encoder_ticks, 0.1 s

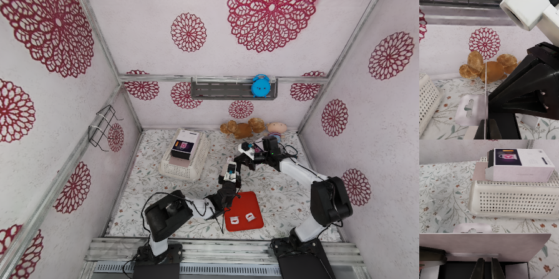R joints 13 95 63 -13 -53 -37, 366 -78 194, 24 87 -43, 97 -26 0, 6. L joints -62 104 47 54 -44 -4, 321 -47 200, 95 -30 -4, -30 -95 2, 3. Camera -119 87 937, 65 -3 -76, -5 -100 0
2194,3132,2768,1904,1442,1631,6,1348,3237,2581,2661,1542,2003,3

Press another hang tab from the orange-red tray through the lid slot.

2184,3139,2757,1891,1434,1614,6,1356,3238,2578,2646,1517,1997,0
